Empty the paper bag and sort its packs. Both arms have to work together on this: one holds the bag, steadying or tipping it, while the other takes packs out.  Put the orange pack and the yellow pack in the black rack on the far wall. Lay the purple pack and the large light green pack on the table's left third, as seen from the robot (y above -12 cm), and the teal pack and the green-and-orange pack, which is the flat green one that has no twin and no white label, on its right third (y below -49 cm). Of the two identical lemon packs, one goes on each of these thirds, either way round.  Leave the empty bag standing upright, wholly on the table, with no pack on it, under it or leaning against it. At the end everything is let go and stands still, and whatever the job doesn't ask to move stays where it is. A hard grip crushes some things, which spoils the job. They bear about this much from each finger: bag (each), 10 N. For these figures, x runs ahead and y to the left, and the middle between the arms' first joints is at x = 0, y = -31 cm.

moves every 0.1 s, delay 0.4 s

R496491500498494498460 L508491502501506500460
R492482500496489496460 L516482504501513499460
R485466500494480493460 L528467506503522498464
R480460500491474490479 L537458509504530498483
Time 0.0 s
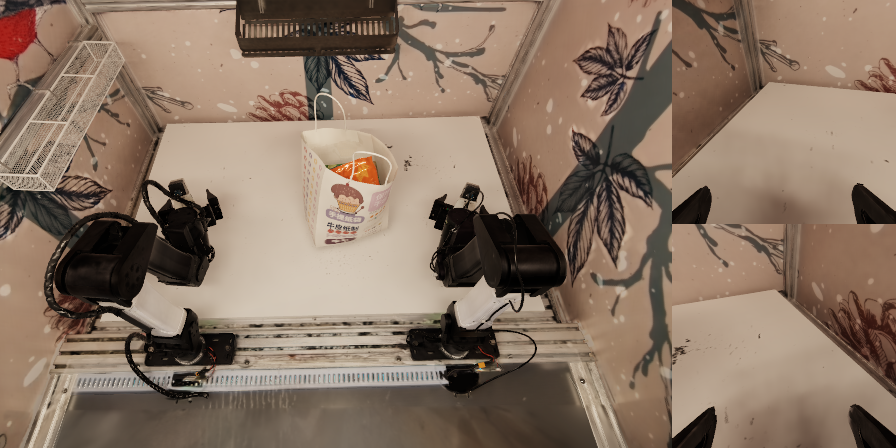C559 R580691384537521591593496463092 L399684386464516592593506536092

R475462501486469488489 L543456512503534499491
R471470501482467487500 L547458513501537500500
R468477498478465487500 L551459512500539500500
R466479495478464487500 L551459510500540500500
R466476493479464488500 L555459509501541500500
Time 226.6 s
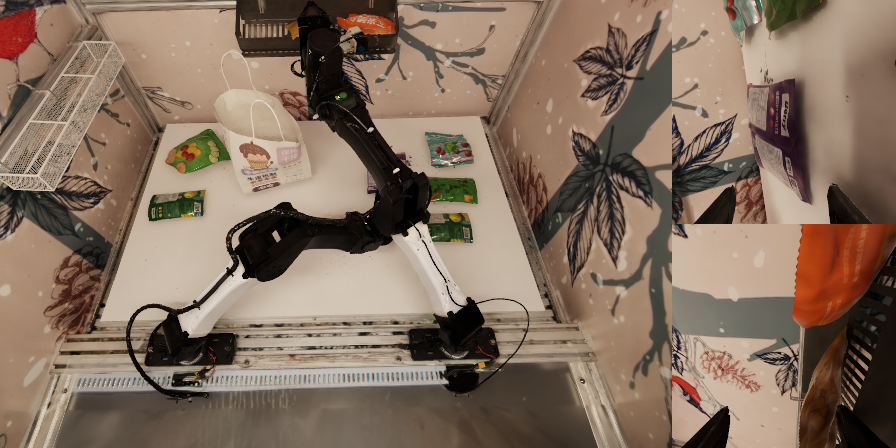C559 R483610454491480597500598521074 L535704399522538590492592463060

R507491443496499502500 L507502510498500498500
R521468442500498500500 L506501508498500498500
R537457445501497495500 L506500507498500497500
R551456457500497489500 L505500505
R555466467499495483500 L505500504
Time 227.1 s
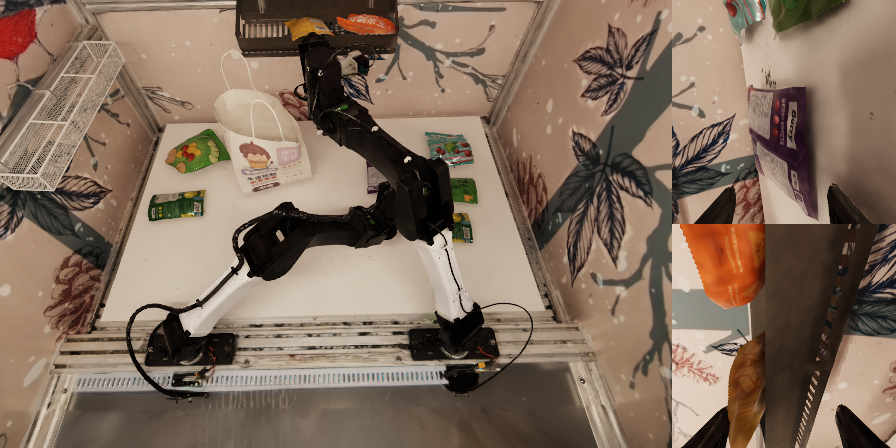C559 R483626445489500599511599502074 L536704403520539590493592461060

R554482476496494478500 L505499503
R550498478493492474500 L505499503
R544503478491490472500 L505498504
R542503476491489471500 L505497504
R540503478492487472500 L504498503
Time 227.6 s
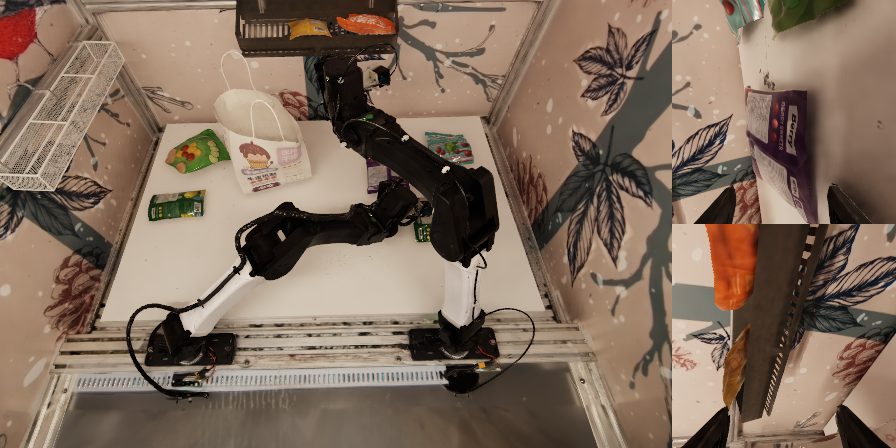C559 R496627430487514598527596490074 L537705404519541589494591460060

R539505481493486472500 L502499502
R534513488493483473500
R528520493493481473500
R522527499493479474500
R517533505494477475500
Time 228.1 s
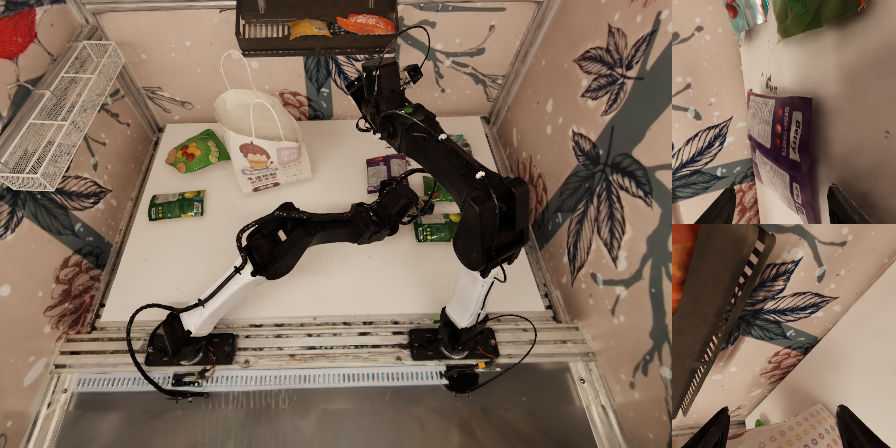C559 R516639426488540591560576475074 L538704405520540589496591460060

R514542511493477475500
R514548514492476475500
R514546515492476475500
R515540516493476475500
R515532520495476476500
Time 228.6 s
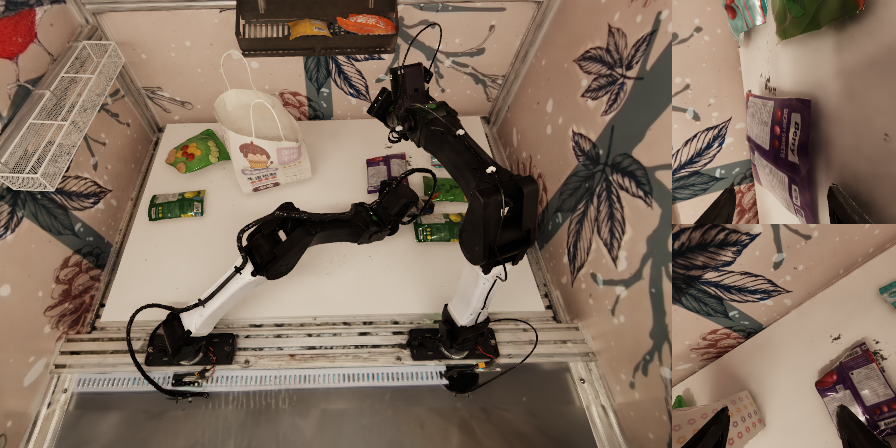C559 R529655426487560579585547478074 L538704405521541589496591459060

R514528522497476477500
R510526524499480482500
R506526523500483487500
R501519523502488492500
R498510522504491495500
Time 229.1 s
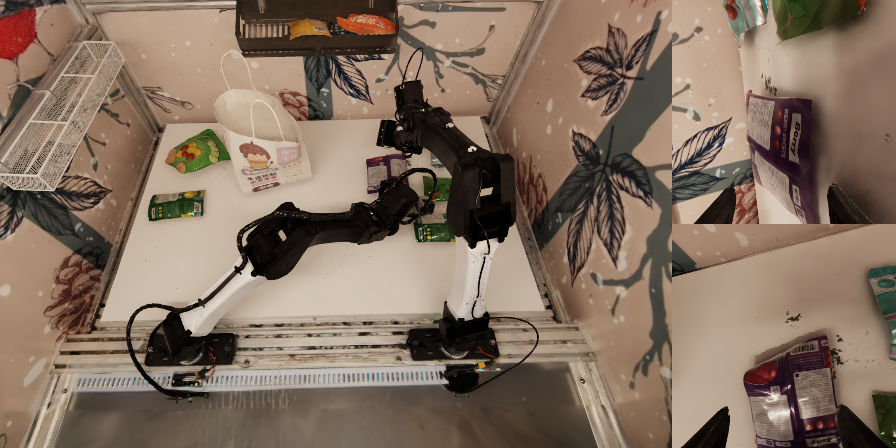C559 R537683430490580559599516496074 L538704405521541589496591459060

R497498521506494497500
R497490521508495499500
R497483519509497500500
R497482516509498501500
R498481515509498501500
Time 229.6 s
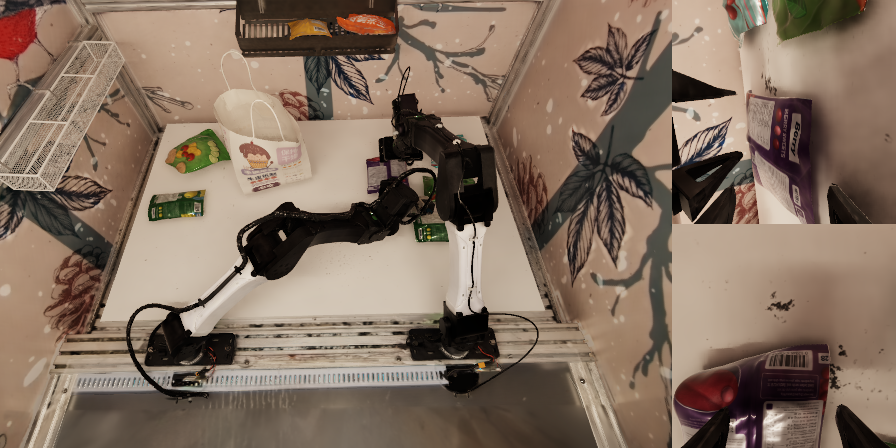C559 R540702434493587548599502512074 L538704405521541589496591459060

R497481515509499501500
R497481515508499501500
R497481515508499501500
R497482514508499501500
R498485511507499501500
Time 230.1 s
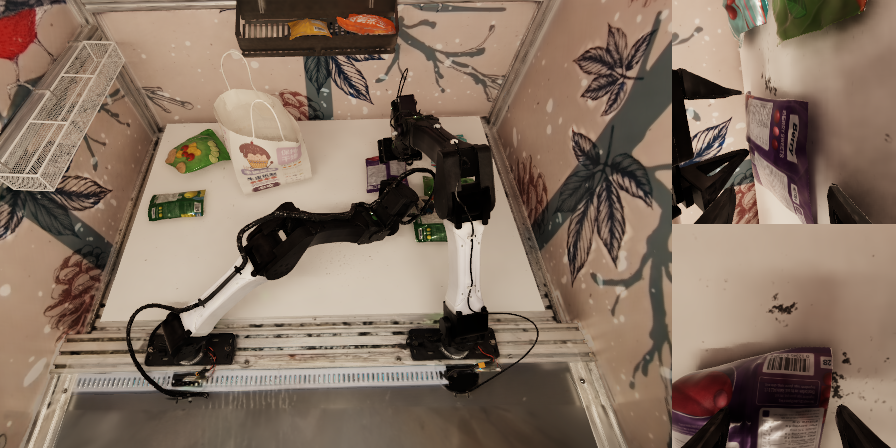C559 R540703435493587548599500514074 L538704405521541589496591459060

R499490506504499501500
R499493503
R500494501
R500494501
R501495500
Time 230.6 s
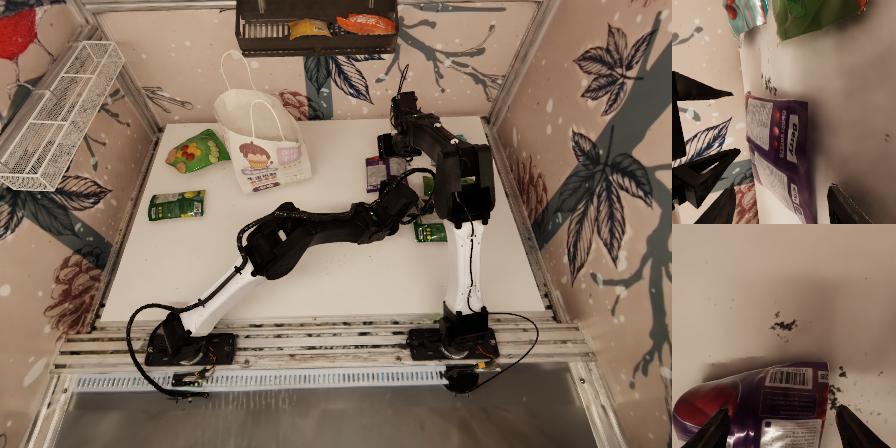C559 R539700438492585553599500515074 L538704405521541589496591459060

R501495500
R501497499
R500497499
R500497499
R500497499
R500497499
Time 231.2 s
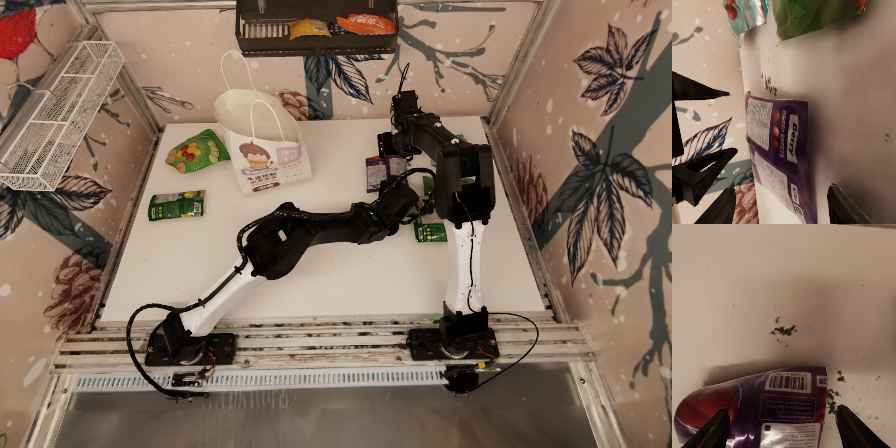C559 R540699439492584554599500515074 L538704405521541589496591459060

R500497499
R500497499
R500497499
R500497499
R500498499
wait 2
R500502499
R500502499
R499503501499500500460
R498504504499500500460
